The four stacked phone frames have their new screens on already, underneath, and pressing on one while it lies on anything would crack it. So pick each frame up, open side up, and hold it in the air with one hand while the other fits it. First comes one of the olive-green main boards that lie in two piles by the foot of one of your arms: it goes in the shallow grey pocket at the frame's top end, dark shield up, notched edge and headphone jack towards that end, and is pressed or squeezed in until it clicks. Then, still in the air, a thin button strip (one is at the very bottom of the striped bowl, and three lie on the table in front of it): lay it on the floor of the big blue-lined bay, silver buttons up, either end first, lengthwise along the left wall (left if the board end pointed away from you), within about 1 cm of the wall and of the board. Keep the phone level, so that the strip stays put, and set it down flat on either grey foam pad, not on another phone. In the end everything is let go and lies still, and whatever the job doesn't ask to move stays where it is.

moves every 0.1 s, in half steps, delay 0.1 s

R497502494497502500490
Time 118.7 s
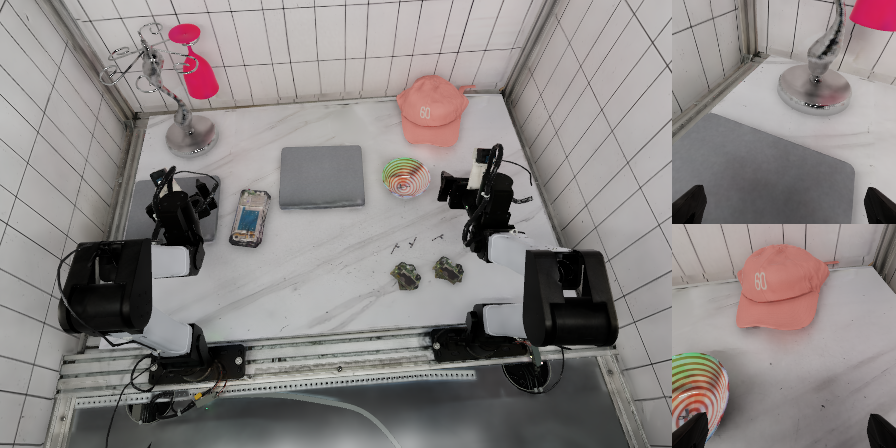C562 R575695387496539592600508501093 L404699380462533586590493542094

R494502489493504502490
R485504475484510502494
R480502465480514503500
R477502457475520504500
R483506454469526504500
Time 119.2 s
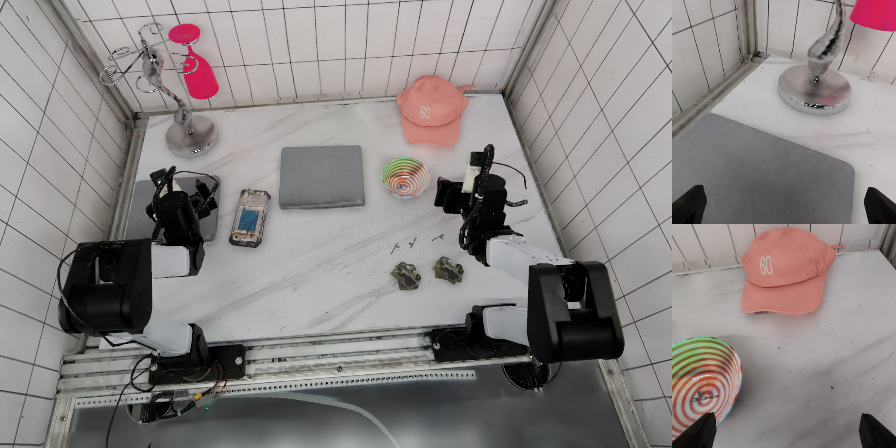C562 R570697382497547588600509499083 L404699380462533586590493542094

R481510447463532504500 L507502496500502500500
R484514438459536506500 L514502494497504500500
R486518430455538504500 L524504489497506500500
R489520424453542506500 L532500486497508500500
R489520418452542504500 L543498480494512500500
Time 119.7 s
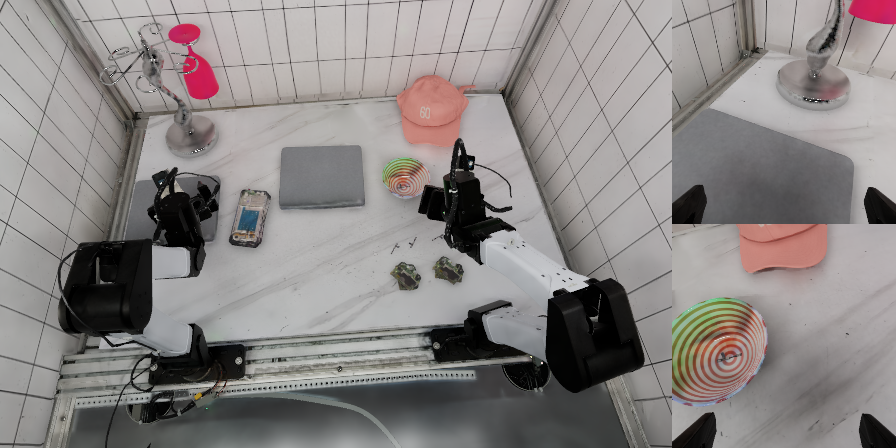C562 R561698372505566575598511484083 L406700378464535587591494540094

R487520414451542506500 L546496477494512500500
R489524413449544504500 L554500471492514500500
R487522411449544504500 L563508465489516500500
R486520410451542506500 L567514461487516502500
R484516409452542507500 L565514460484514502500
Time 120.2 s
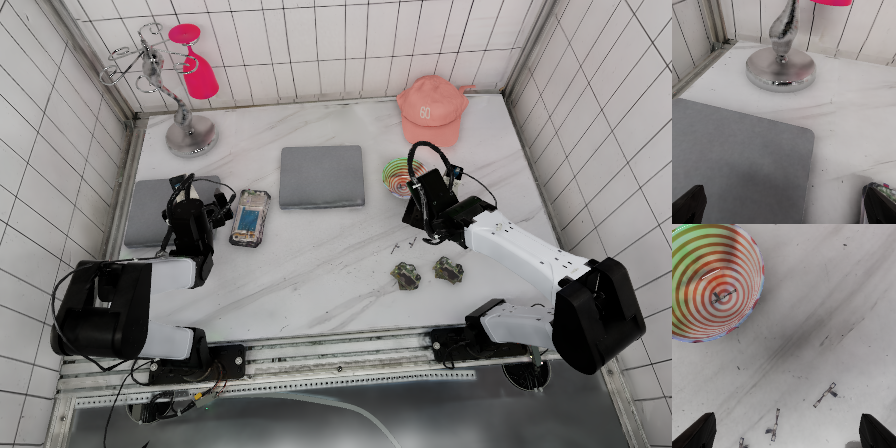C562 R553701359512586550592509463083 L419700374476538589596495528094

R482514409454540511500 L564516458484514502500
R476514406451538514500 L562514457484514502500
R473514406451538517500 L558518456485512505500
R470512409454536517500 L552520459485510505500
R479508428465528511500 L530516468487504505500
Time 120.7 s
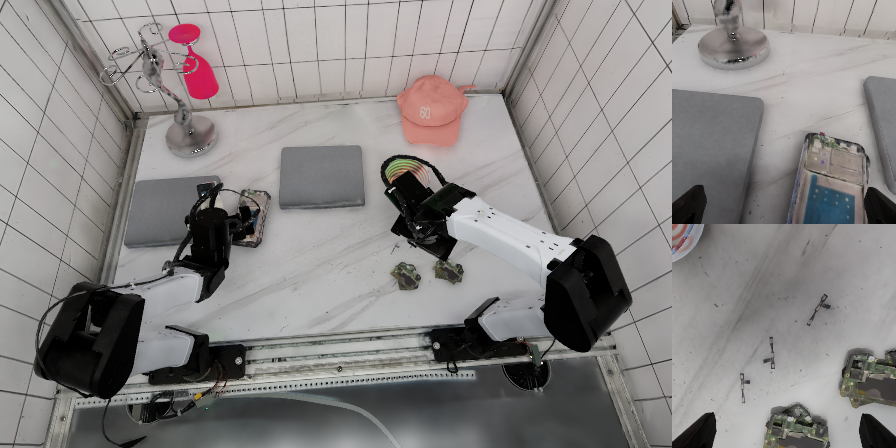C562 R546704346509597525582507443083 L435701367489545589599497513094

R482504437468524511500 L519514474489502503500
R484502444472522509500 L515508478492500503500
R483500448472520509500 L519504480494502503500
R486500454476516505500 L515500484
R492504462480512503500 L508496488499498501500
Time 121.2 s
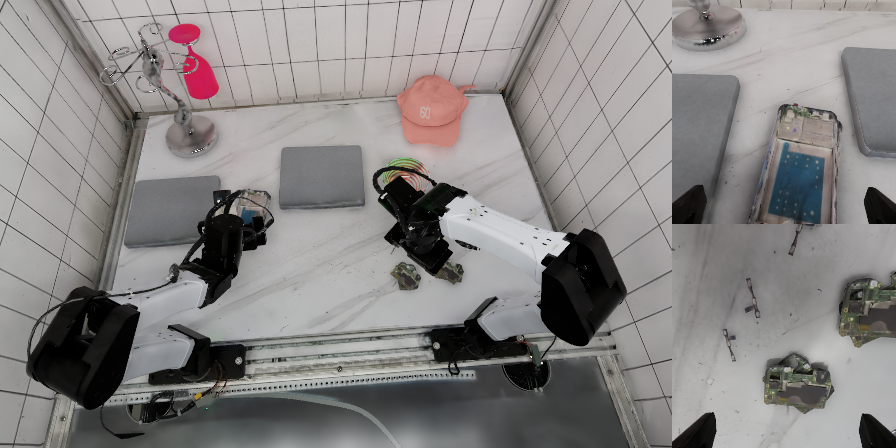C562 R542705338503599510575504434083 L440704364493550587600499508094

R496508469484508502500 L505496491499498501500
R499510475487506499500 L504494493
R502514474489506498500 L505492494499498501500
R503518473487506496500 L507492496
R505520474487506496500 L507490496501498501500
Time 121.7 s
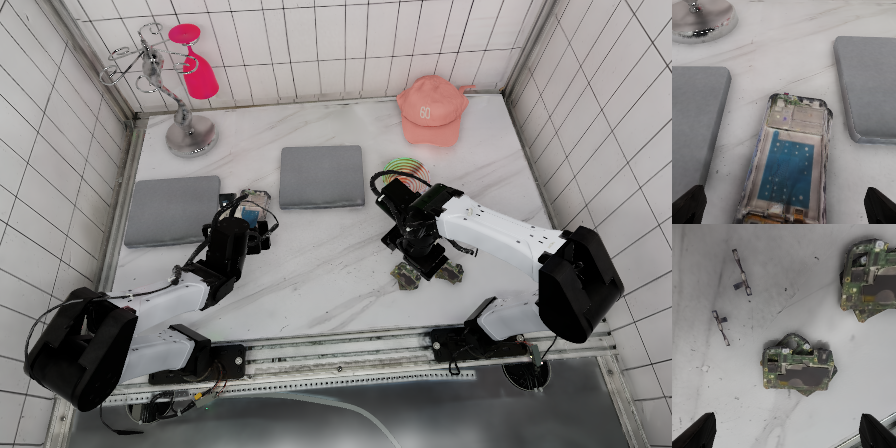C562 R540707335499600504571503430083 L443705361494552585600501506094

R506516479490504496500 L506486500
R506512481493502496500 L500484503
R508508483493500496500 L497484503
R509504484494500495500 L496484504
R511504486494500495500 L496484504
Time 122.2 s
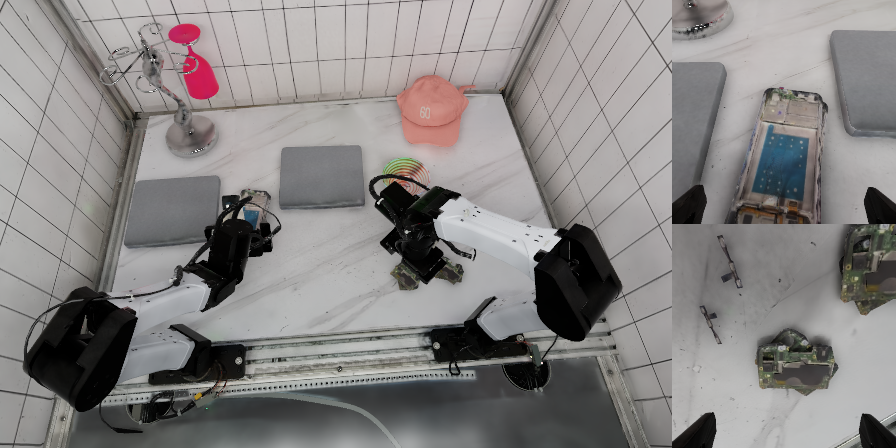C562 R539708334498600502570503429083 L444706361495553585600501505094

R511504486493500493500 L499482504
R511504486494500495500 L499484504
R509504487494500495500 L499488504
R510502490496500496500 L497494503
R505500494
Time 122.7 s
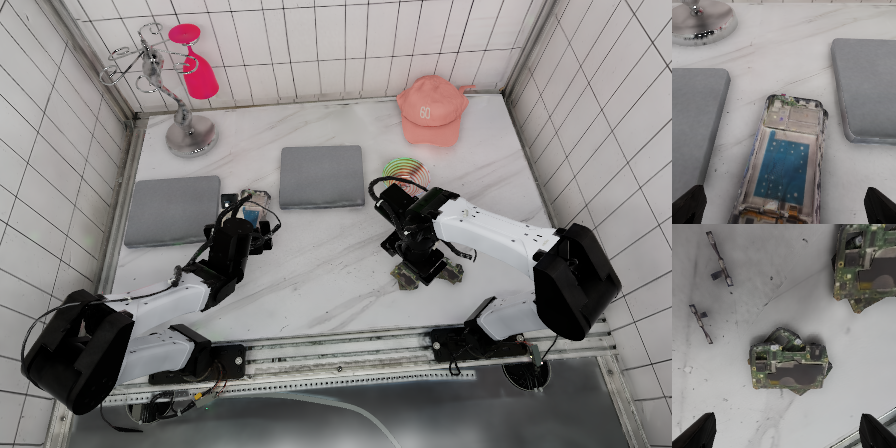C562 R540709332500600500570500429083 L444704361494551586600501507094

R503500497
hold
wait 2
R500510503 L499510501500506500500
R499520504503500500500 L499518501501512499500
R499536507 L499538501500520497500
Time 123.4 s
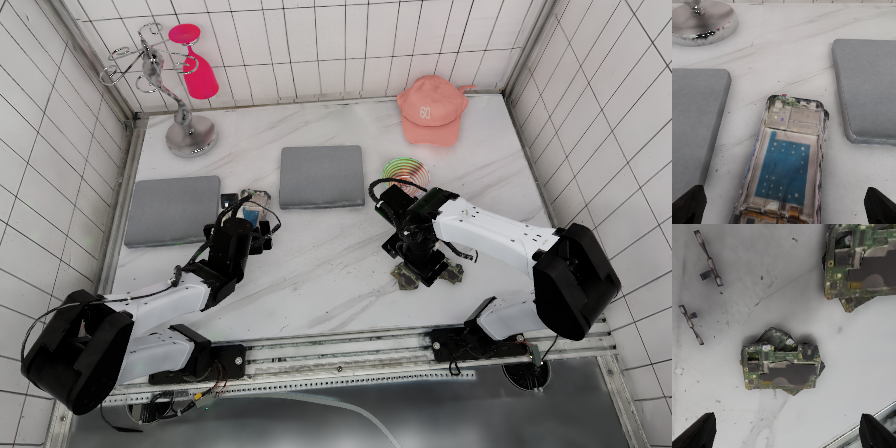C562 R541710331502600498570498429083 L443703362494550586600500507094

R495544511509500503500 L497556497499526499500
R492542517510500504500 L503558497497530500500
R489532520511500505500 L511542500501528499500
R487522523511500505500 L519524504507524498500
R488516522511500505500 L518518501507520498500
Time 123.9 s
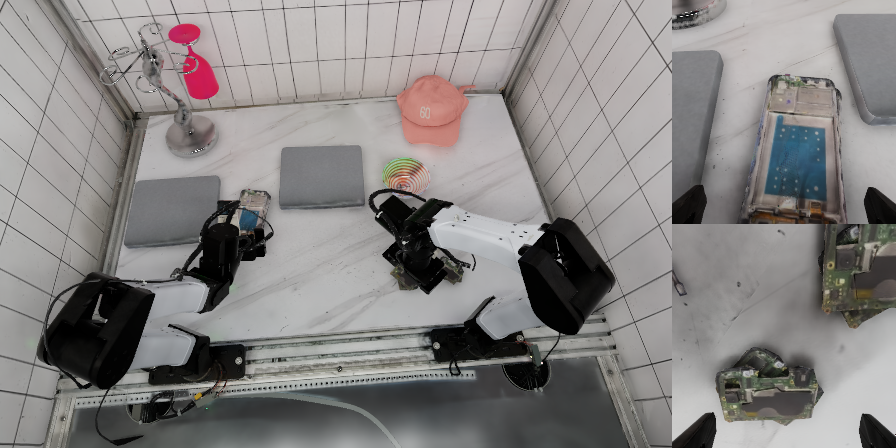C562 R542717330502600498570497429083 L441713362502553585600500498094

R491514519510500504500 L513518498506516497500
R493512516509500503500 L508516497504514498500
R495512514507500501500 L507520496503510500500
R495514514507500501500 L507524493503510500500
R496512513507498501500 L505522491500508500500
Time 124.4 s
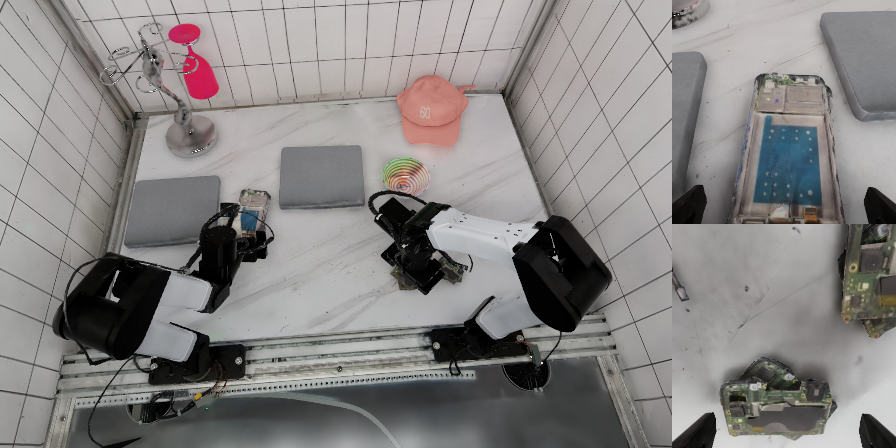C562 R541720331501600499570499429083 L442716363506551586600499493094

R496508513507498501500 L505514491500506500500
R495502514507500501500 L505504494503506500500
R495500514507500501500 L504506493
R496500513506498500500 L504510490
R496500513506500500500 L502514489497506500500
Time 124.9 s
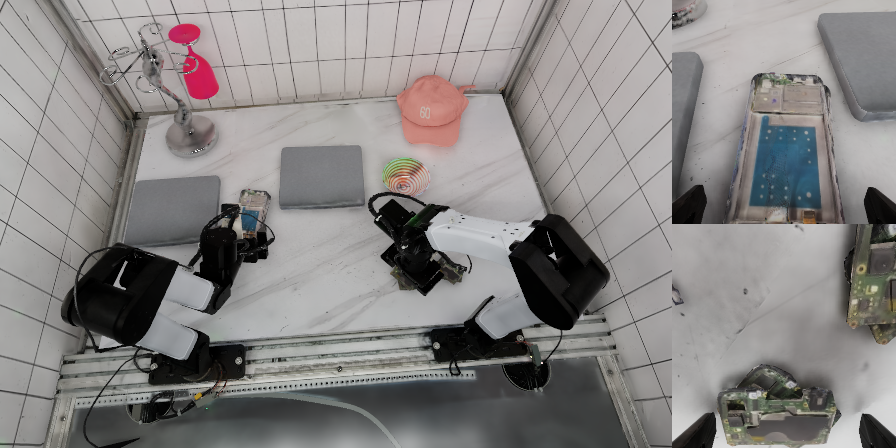C562 R541721331500600500570500429083 L442716363507549587600499492094

R498500511 L502512489496504502500
R497498509 L503506494
R499498507 L500502497
R499498504
R500498503
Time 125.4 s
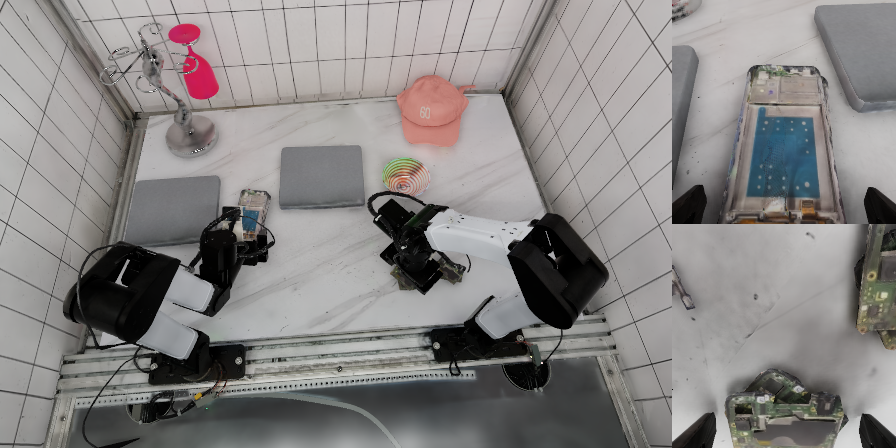C562 R541721333501600502570501429083 L442717362509551586600499490094

hold
hold
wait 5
R499496501
R499496501
R499496501
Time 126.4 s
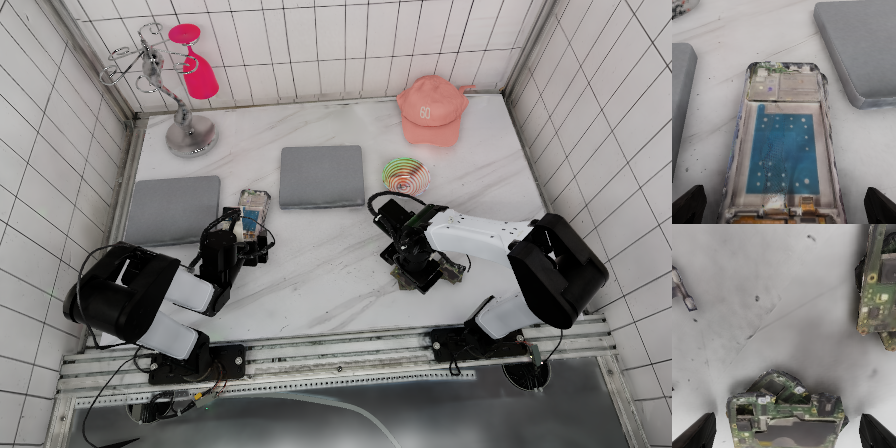C562 R540721333501600502570501429083 L442718361509551586600499490094

hold
hold
hold
hold
hold
R500498497500498500460 L500500500501500499460
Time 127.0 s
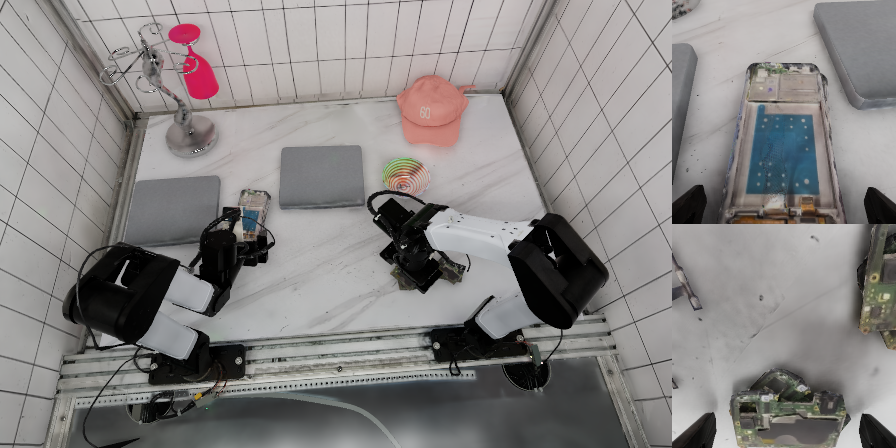C562 R540721333501600502570501429083 L442717362509551586600499490094

R500498500501498501460 L500500500501500499460
R500498500501500501460 L500500500500500500460
R501500499500500500460 L503502500500500500460
R501502499500500500465 L501500501500500500460
R503502497500500500487 L501500501500500500460
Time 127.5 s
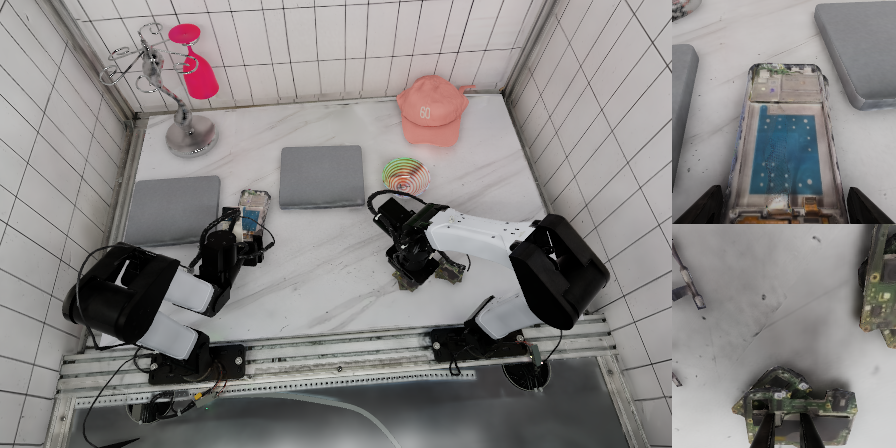C562 R540721333500600503570502429000 L442717362509551586600499490073

hold
hold
R503504497
R503504497
R503504497
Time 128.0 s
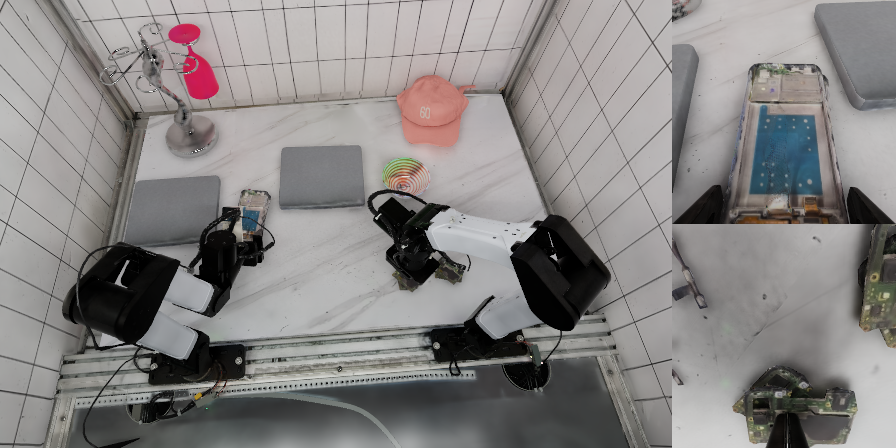C562 R540721333500600503570502429000 L442717362509551586600499490073

hold
hold
R499488501 L500496500
R499476501 L500490500
R493450504 L500476500
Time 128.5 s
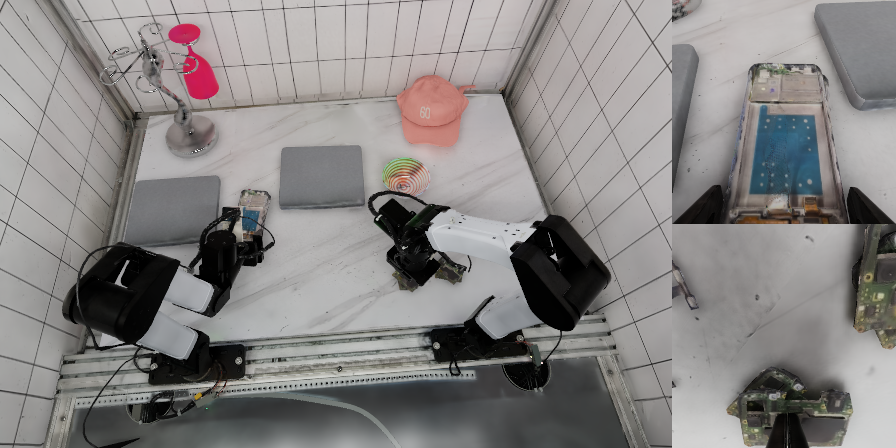C562 R541720332501600502570501429000 L442717361509551586600500490073

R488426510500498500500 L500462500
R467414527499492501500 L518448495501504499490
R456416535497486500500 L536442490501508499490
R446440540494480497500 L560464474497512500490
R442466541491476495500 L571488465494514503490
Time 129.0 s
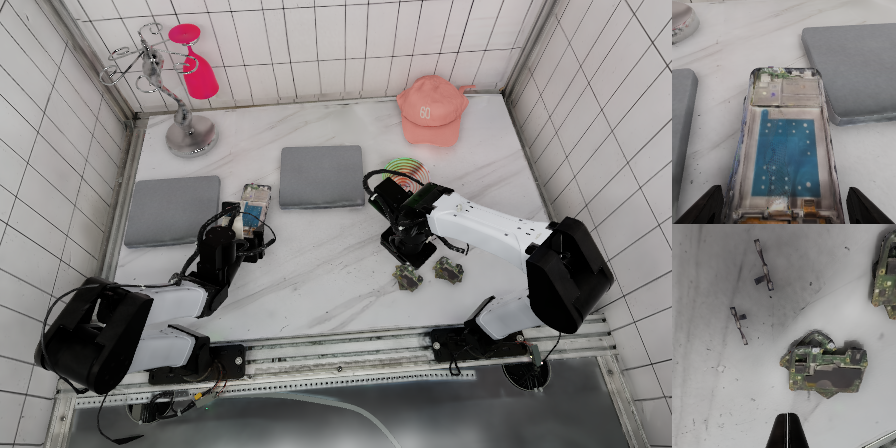C562 R533705340497600506572506431000 L448706361514547587599498485037

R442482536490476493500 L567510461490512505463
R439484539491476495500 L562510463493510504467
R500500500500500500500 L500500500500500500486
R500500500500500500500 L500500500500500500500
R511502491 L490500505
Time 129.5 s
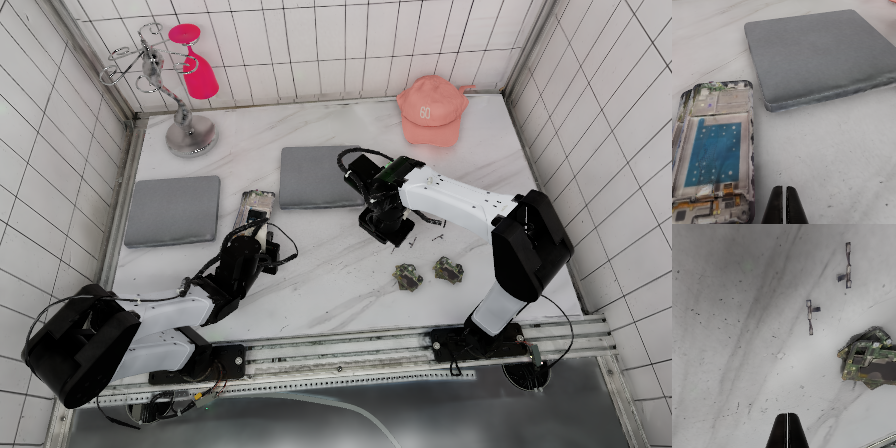C562 R528704344500600502577501437000 L456708356519550585598499479000

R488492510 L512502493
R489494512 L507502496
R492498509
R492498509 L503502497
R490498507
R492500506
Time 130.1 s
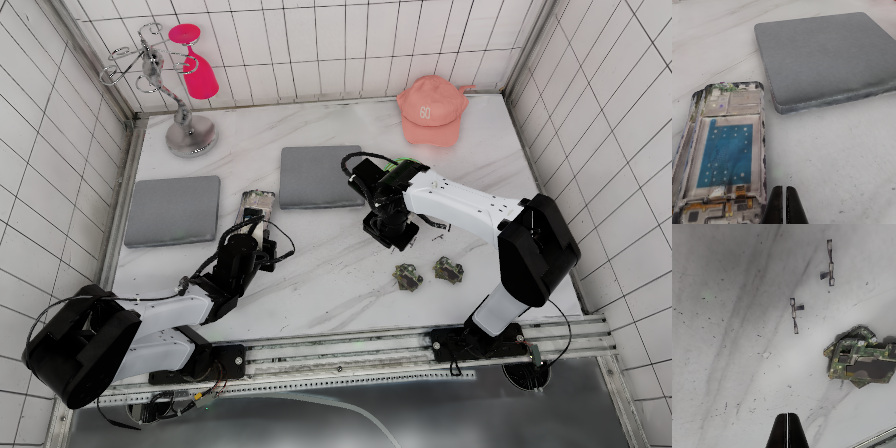C562 R527703345499600503577503437000 L458708355521550584597499477000

R496500504
hold
hold
hold
hold
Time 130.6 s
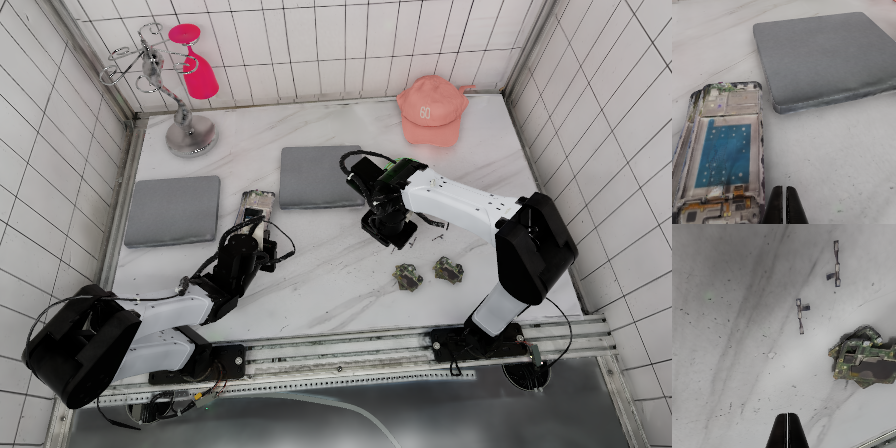C562 R526703345499600503577503437000 L458708355521550584597499476000

hold
R500490500500500500540 L499502499500500500540
R500480500500500500540 L499502499500500500540
R514482488500502500540 L492502503500498500540
R530490471499506499540 L486502506500496500540
R552510450497510497537 L476502513500494500540
R567522437497512497518 L471504516500494500529
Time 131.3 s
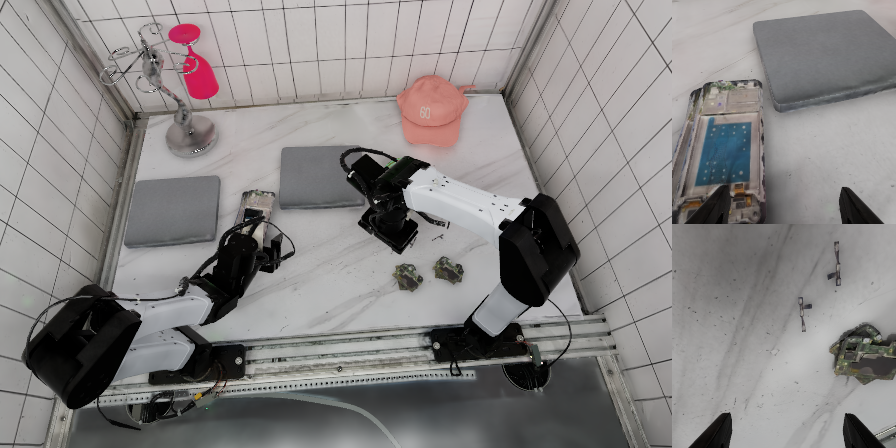C562 R528702344499600504576503436080 L457708355520550584597499477080

R560524444497510497500 L472504515500494500512
R547528459499510499500 L475504515500496500505
R536528471501510501500 L478502515501496499500
R533532473501508501500 L476502513501494499500
R528526476503508503500 L481500512
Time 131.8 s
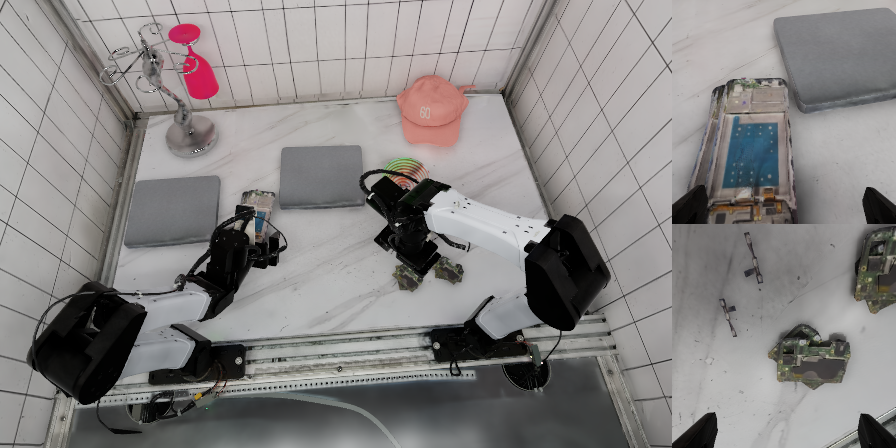C562 R538707334502600501573499432082 L451710358516551584598500482092

R518516487503506503500 L488498510
R511516491 L486498512501498499500
R507518496 L488500510
R508522494 L485498510503496500500
R508522494 L485498510
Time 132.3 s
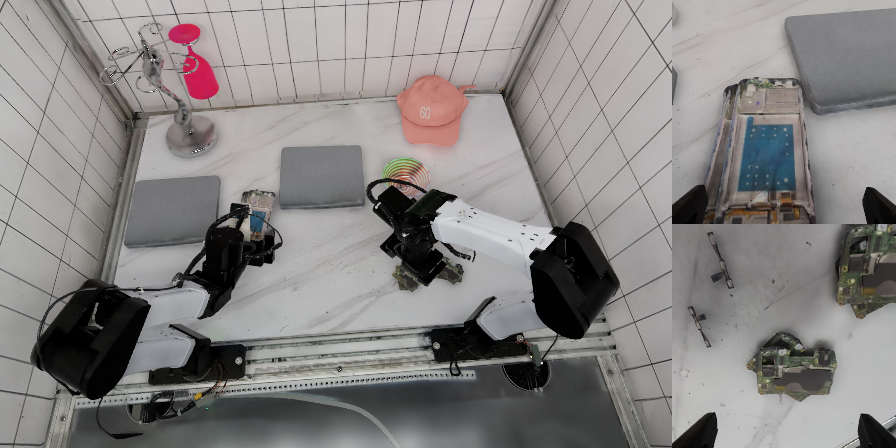C562 R540711333501600502572500430082 L449711359514552585599499484092

R508522494 L485498510
R508522494 L485498510501496499500
R508518494 L489498509
R507512496 L495496506
R507508496 L496496507
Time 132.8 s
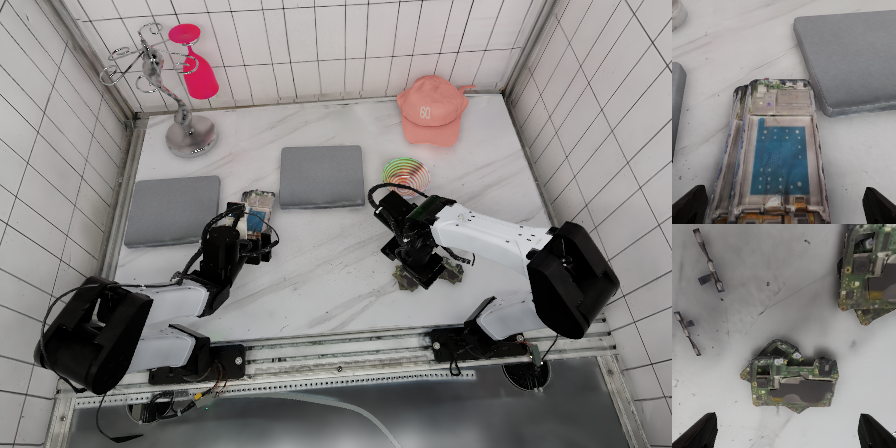C562 R540713332500600502572501430082 L447711360513551585599499485092

R507508496 L497496506
R508508494 L497494506
R510508493 L497494506
R507506493 L497494506
R503500497 L499494504
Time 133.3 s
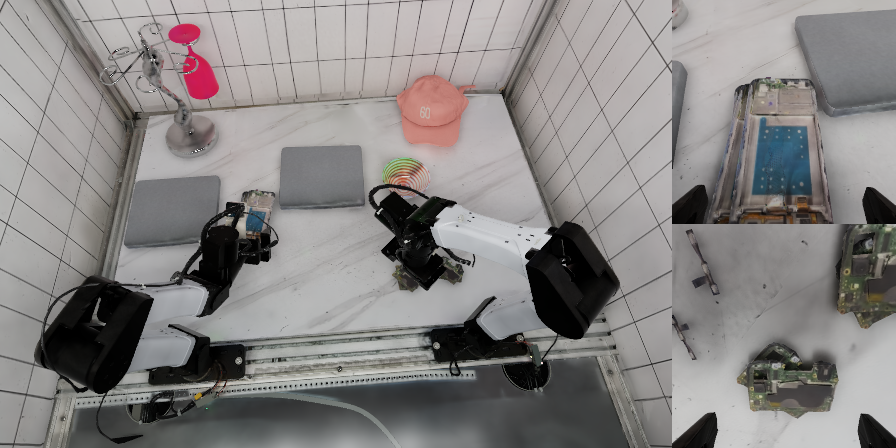C562 R541715332501600502571500430082 L446711360513551585599499486092

L500496503
L500496503
L500496503
hold
hold
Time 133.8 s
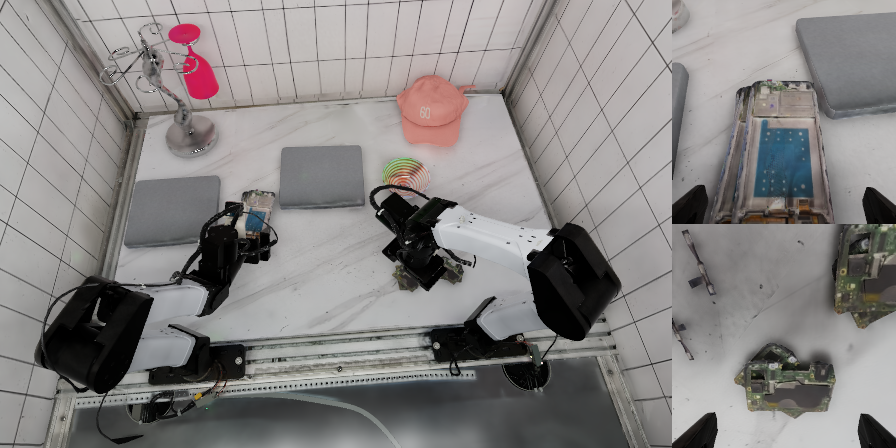C562 R541714332500600502571501430082 L446710361513551585599499486092

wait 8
R501512499 L500512500501498501500
R501520499499502501500 L499520501
R501520499 L499522501
R500522500 L496522499
R496522502 L496518496
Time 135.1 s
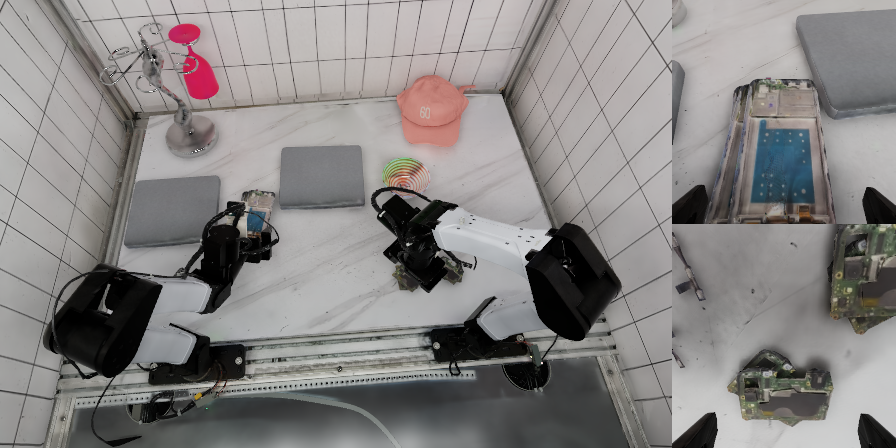C562 R542716332500600502570501429082 L446712362513551585599499486092

R497524500 L494524495
R496526499 L494526492
R496520499 L494518492
R496520499 L494516492
R496520499 L494518492
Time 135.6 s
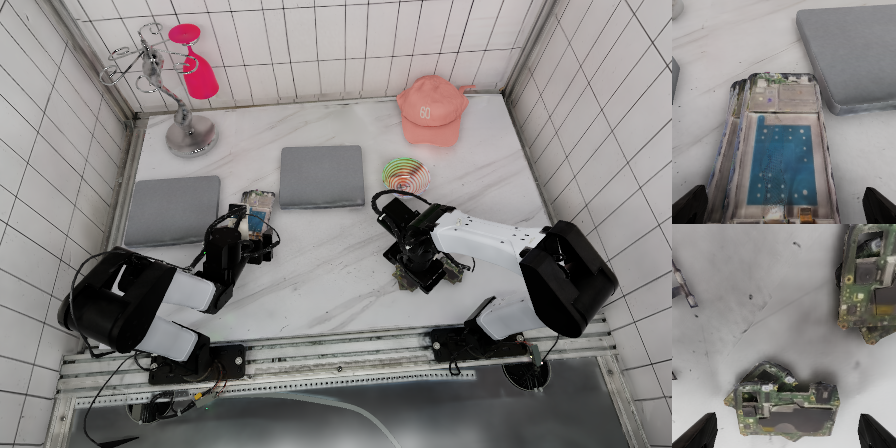C562 R542719332500600503570502429082 L447715362513550586599499486092

R497518497 L494520492
R498514496 L493516490
R497510497 L493508490
R498508496 L494510489
R498508496 L493512488
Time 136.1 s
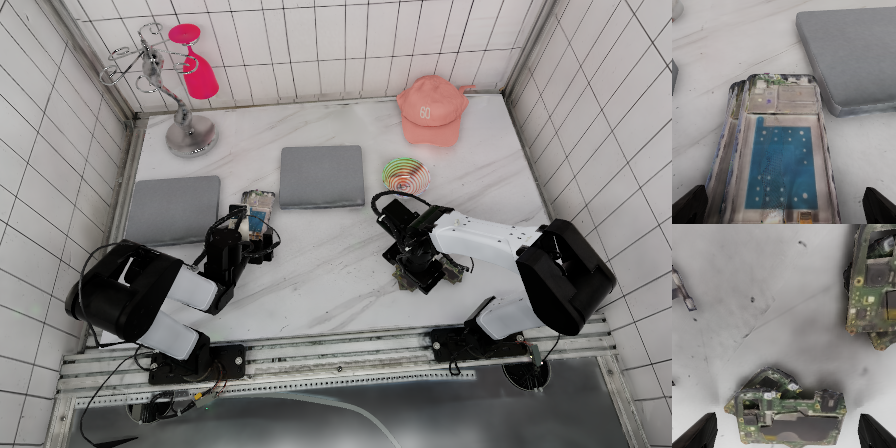C562 R541720332500600503570503429082 L447716363513549586599499486092

R500508494 L493514488
R500508494 L494512489
R498506496 L496508493
L497504497
hold
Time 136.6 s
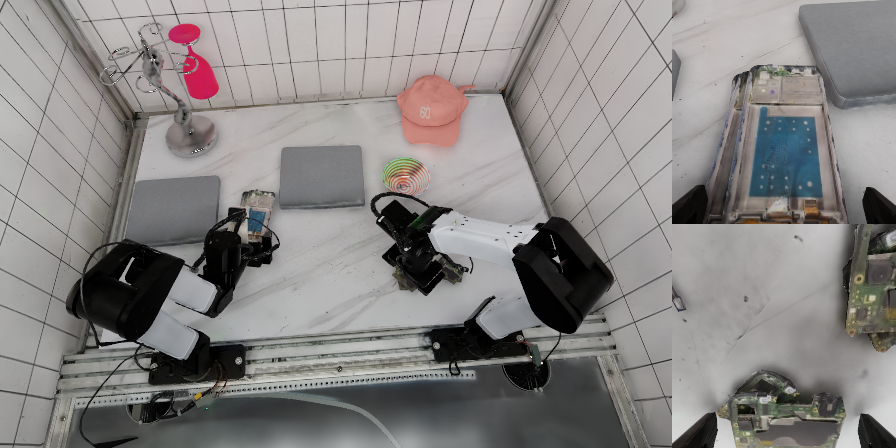C562 R542722332500600502570501429082 L446717361512550586599499487092

hold
hold
hold
R500498500500500500460 L500502500499500501460
R500498500500500500460 L500504500499500501460
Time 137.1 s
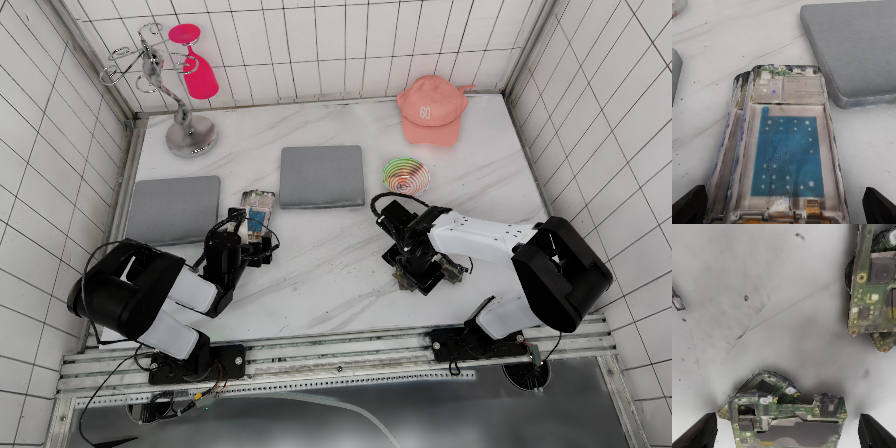C562 R541722332500600502570501429064 L446717361512550586599500487075

R500498500500500500460 L500504500499500501460
R500498500500500500460 L500502500499500501460
R500498500500500500460 L500502500499500501460
R500498500500500500460 L499502499499500501460
hold
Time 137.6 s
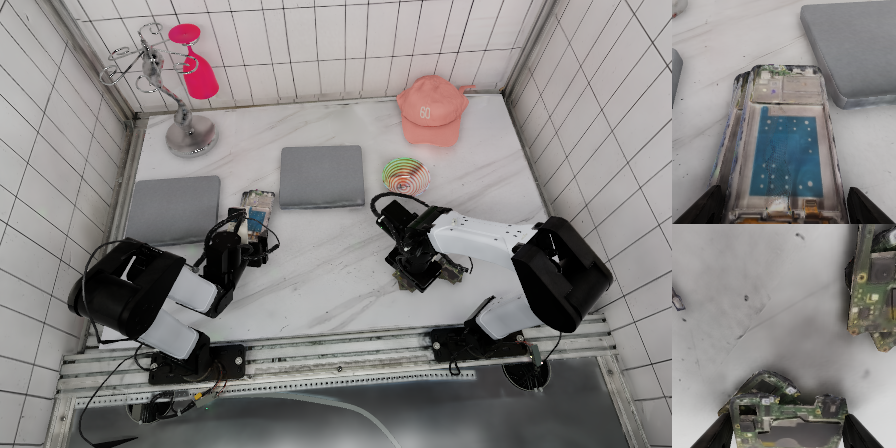C562 R541722332500600502570501429063 L446717361512550586599500487073

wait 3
R501486501 L499496499
R501474501 L500490500
R495446506 L501478499
R488422510501496501490 L504466501
R472416524500492503490 L520456497501502499490
R464424529499488501490 L535450495503506497490
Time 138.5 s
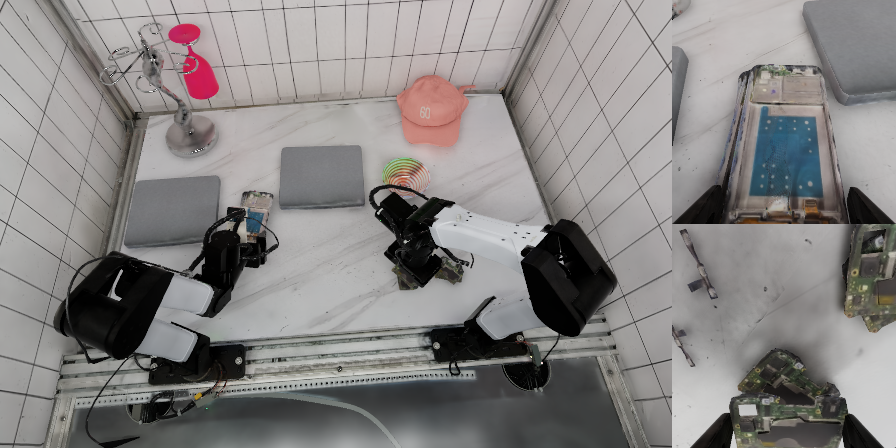C562 R540714333499600502570502429063 L445716360510552585599501487073

R470446524497488497490 L539456493504506496490
R464468527494482495490 L546466489503506494490
R454480531493478493490 L553474484503508494490
R442482541496476496490 L565470484504508493490
R432480549497474500490 L572464485507508490490
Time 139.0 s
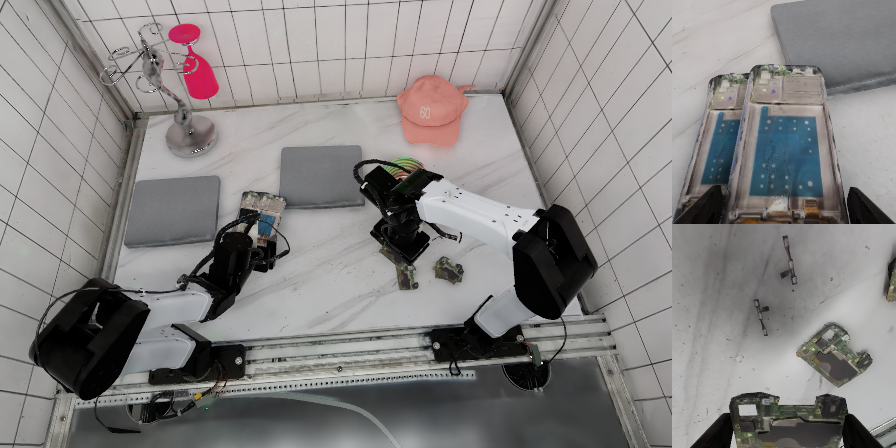C562 R530704343499600501575501434063 L455712355517555582597504477073

R434480547497474500490 L576464486508508488490
R434480547499474499490 L577466485509508487490
R434482547497472497490 L579468483509508487490
R435484546497472497490 L583472482508508488490
R442486541497474497490 L577472485507506487490
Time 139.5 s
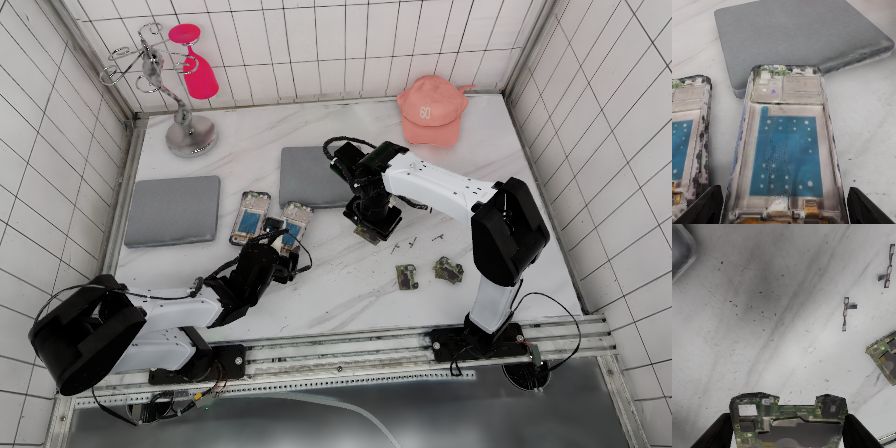C562 R517700353498600501582502442063 L469711349526554580594504467073

R449488534497476497490 L573472486507504487490
R458490524496478496490 L565472489505502486490
R464492521496480496490 L559474490505502486490
R471496516494482497490 L551476493505502486490
R482500508494486497490 L537476499507498487490
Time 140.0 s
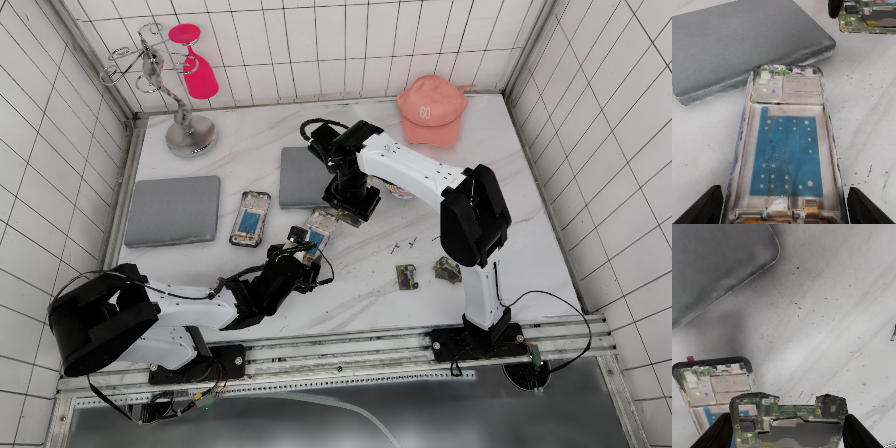C562 R506697362498600501587502451063 L482710343533554578591504459073

R487510502496488496490 L534476502505498489490
R490516499497490497490 L534474505505498486490
R487518502499490499490 L535474503505500486490
R487518505499490499490 L533476500504500487490
R483518506500490500490 L533476500504500487490
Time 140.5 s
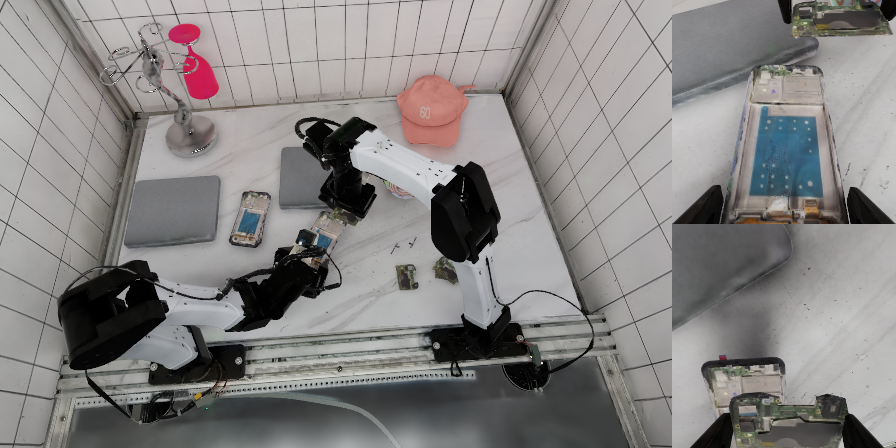C562 R505699363500600499589500454063 L486710341534554577590504457073

R480518509500492500490 L534474502505500486490
R480516509501492501490 L534478502504500487490
R480512509503492503490 L527478503504498487490
R485508508503492503490 L523476508505496486490
R486506506503492503490 L519476509505496486490
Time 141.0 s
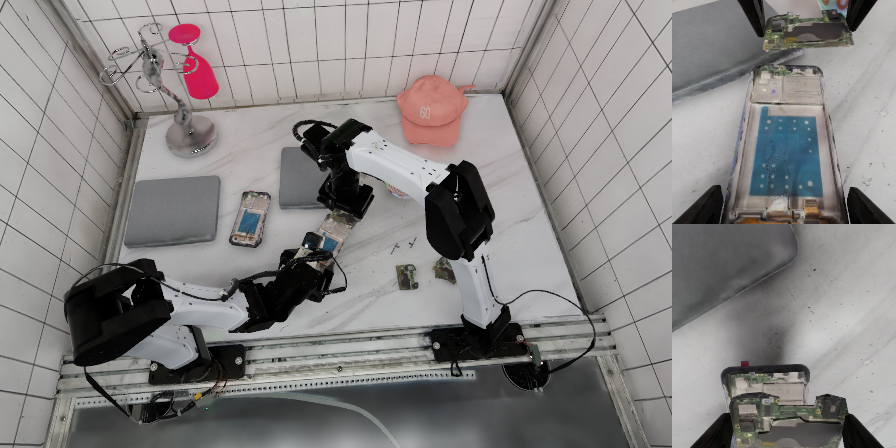C562 R504701363500600498589499455063 L488710340536554576589504455073

R487506505501492501490 L517476508504496487490
R487506505501494501490 L517476508504496487490
R487506505501494501490 L519474509505496486490
R489506503501494501490 L516478507504498487490
R492502503 L511484505503498491490
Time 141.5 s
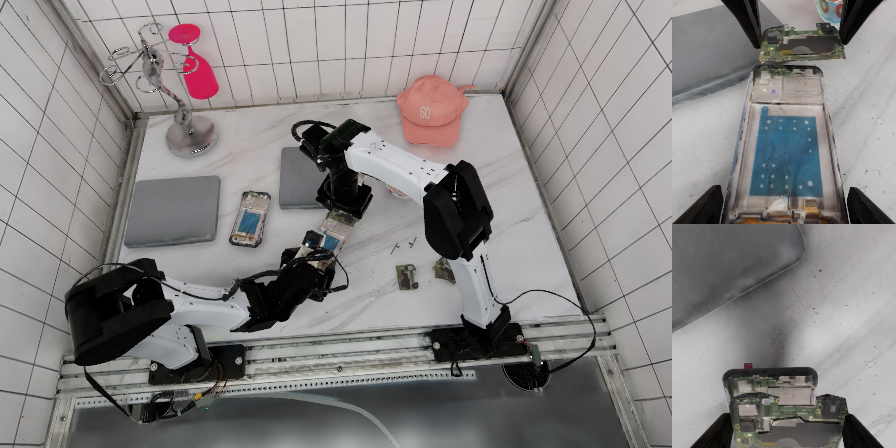C562 R503702363500600498590499457063 L490708341537551577590502456073

R494500503 L506490503
L504494501
hold
hold
hold
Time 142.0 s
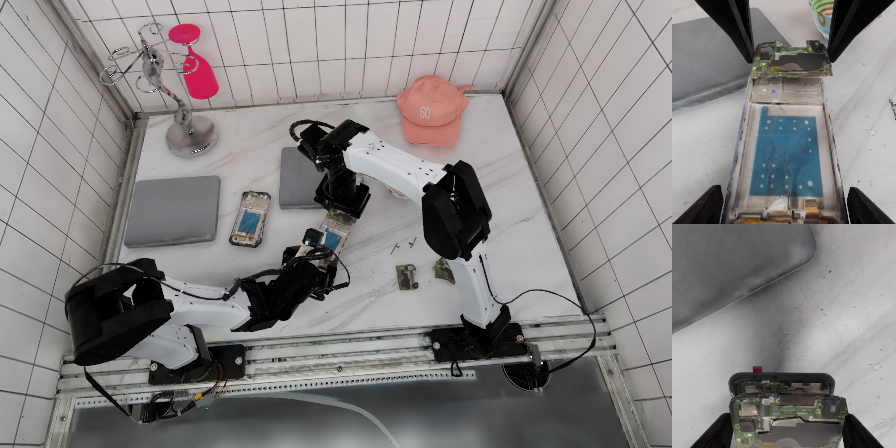C562 R502702364499600499591500458063 L491707341537550578590500457073

hold
R500502497
R497504497503500500490
R494506495504500501490
R496510493
R500512492504502501490
R501508496506504500490
R503504497506504500490
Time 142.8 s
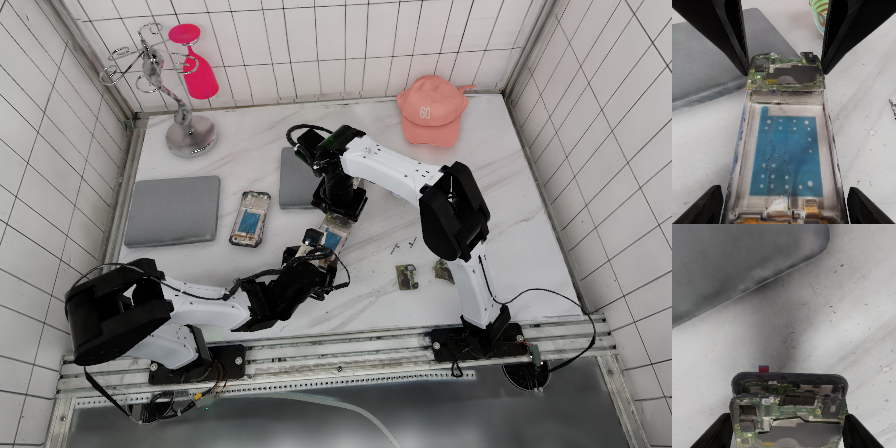C562 R501705363499600499592501460063 L491707341537550578590500457073

R503496500507504501490
R507494501506504500490
R510492501506506500490
R511490500504506498490
R511490500504506498490
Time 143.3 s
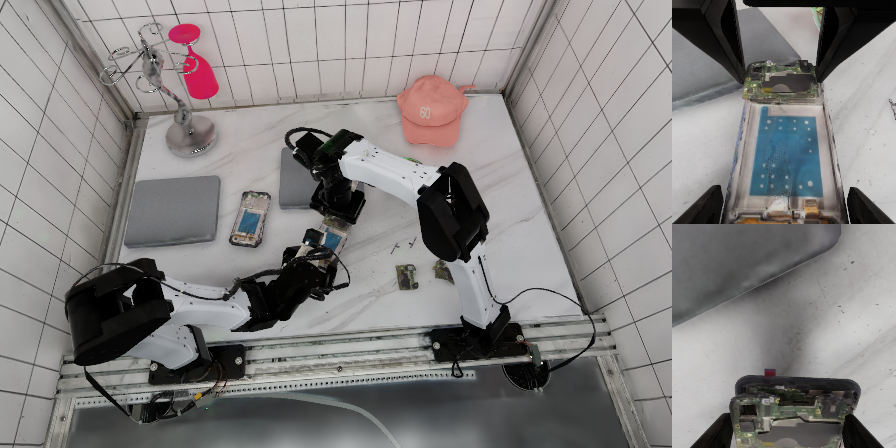C562 R499705363498600500592502460063 L491707341537550578590500457073

R511490500504504498490
R513488498
R511488500
R510490501
R506496500
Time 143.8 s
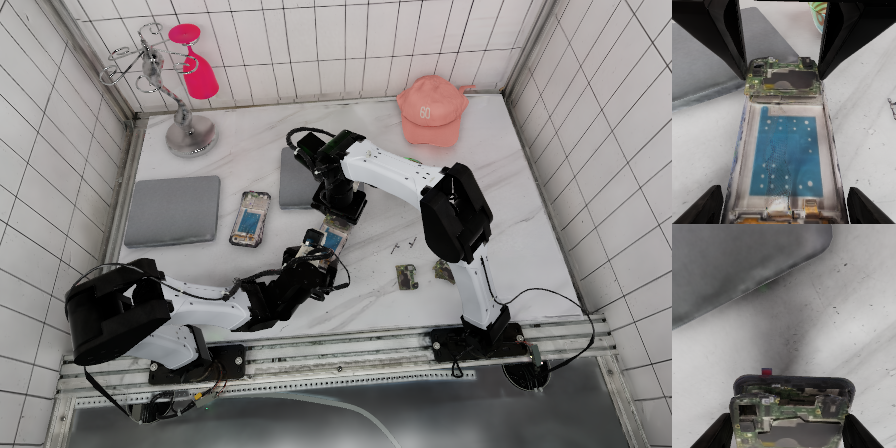C562 R500705363498600502591503459063 L491707341538550578590500457073

hold
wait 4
R499502499
R499506499497500500490
R499508499
R497510500
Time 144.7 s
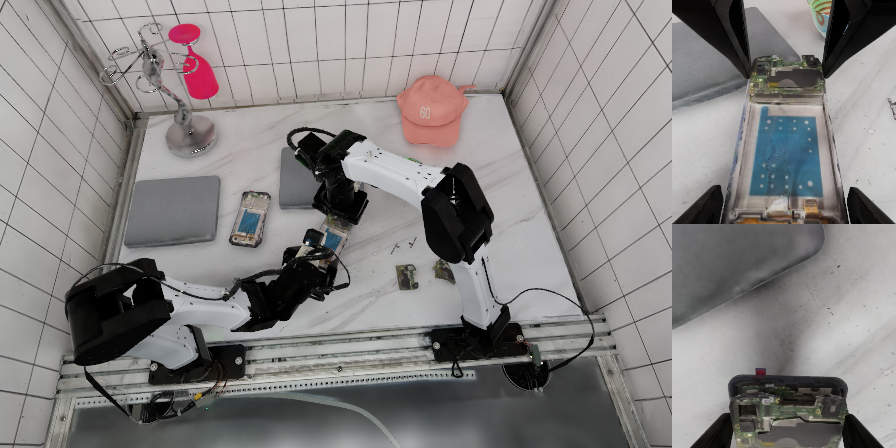C562 R501705362499600502591502458063 L491707341538550578590500457073

R499514499497500497490
R499516499
R499520499496500496490
R500524500496500496490
R501526499494500495490
R500530497494500495490
R500530497494500495490
R501530499494500495490
R501530499494500495490
R501530499494500495490
R500530497494500495490
R500530497494500495490
R501526499494500495490
R500518500
R500500500500500500490 L503492503
R500500500 L506488505504500493490
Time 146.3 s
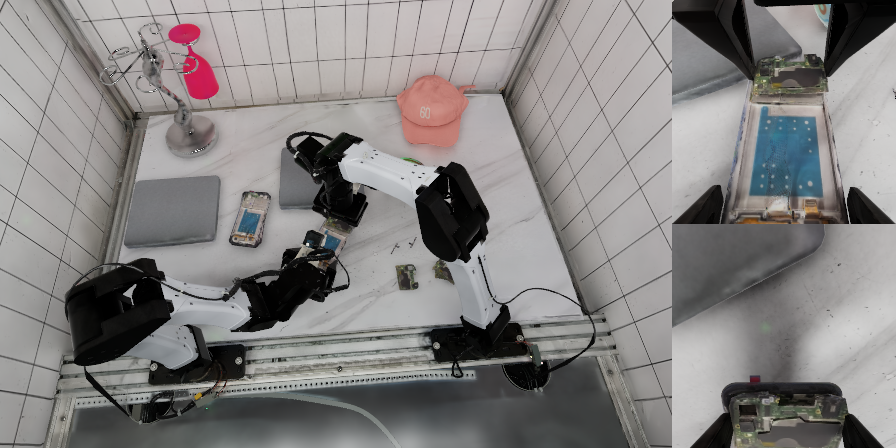C562 R502708362501600500591499458063 L490709340536553577590502456073

L507486507505500491490
L509486505504500493490
R497494500 L510486504504500493490
R496494502 L510486504503500494490
R496494502 L509488505503500494490
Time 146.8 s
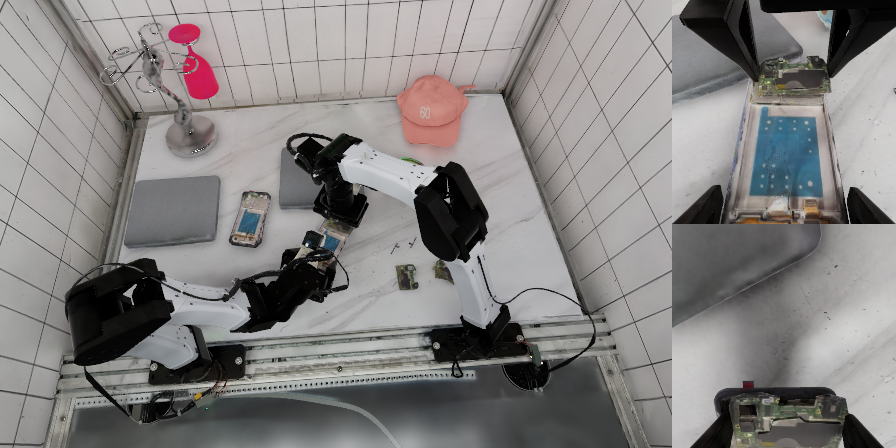C562 R502709362502600500591498458063 L490709340537552577590501456073

R496492502 L509488505503500494490
R496492502 L509488505503500494490
R496486502 L509488503
R494482500 L509490503
R494478500 L506492503
R493472499 L506494503
